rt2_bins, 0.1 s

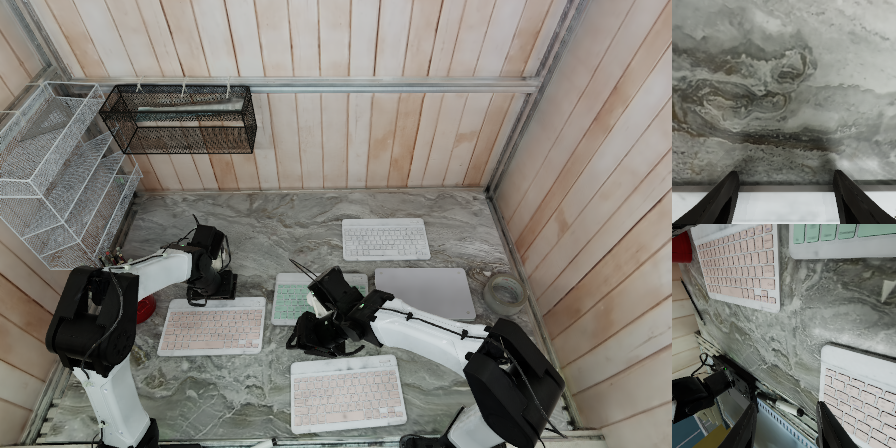R 195 8 113, 0 64 -77, -1 -77 -64, 41. L 379 230 16, 22 0 -98, 0 -100 0, 69. Camera -119 -60 908, 63 -2 -78, -2 -100 0

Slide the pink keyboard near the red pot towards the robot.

0 128 128 128 128 128 128 141 119 128 128 128 128 127 67
